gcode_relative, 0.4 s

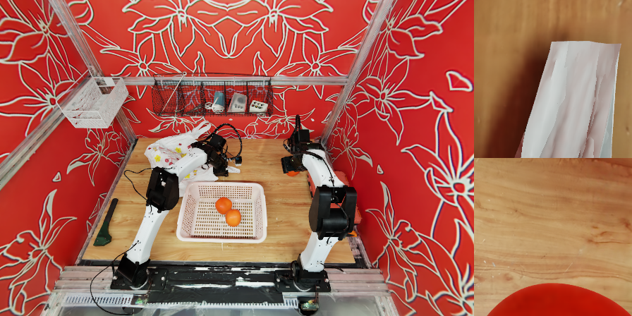R 426 -310 144, 40 -1 -92, 12 -99 7, 69. L 492 0 40, 25 -36 -90, -97 -9 -24, 57. Camera -139 -67 871, 65 1 -76, 1 -100 0

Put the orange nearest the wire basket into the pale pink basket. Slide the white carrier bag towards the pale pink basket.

T1 G91 G1 X-36.4 Y19.9 Z7.9 A1.2 B-0.7 C0.1 S65.2
T2 G91 G1 X2.4 Y-42.5 Z0.0 A-4.1 B-2.9 C0.8 S52.3
